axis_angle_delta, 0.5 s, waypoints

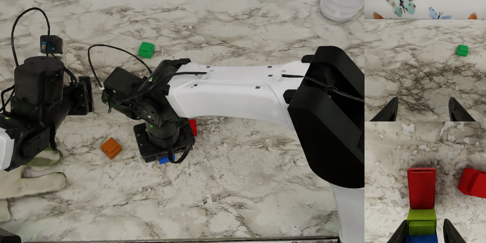R 217 27 40, 14 1 -99, 28 -96 3, 48. L 339 216 108, 86 -3 -52, -3 -100 1, 62. Camera -115 1 697, 52 -1 -86, -2 -100 0

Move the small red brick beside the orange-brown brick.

right position: -0.8 -1.9 7.9; rotation: 0.74 -0.67 -0.06 2.0; gripper: 4.7
left position: -2.2 -6.3 -2.1; rotation: 0.05 0.98 0.17 20.6; gripper: 6.2
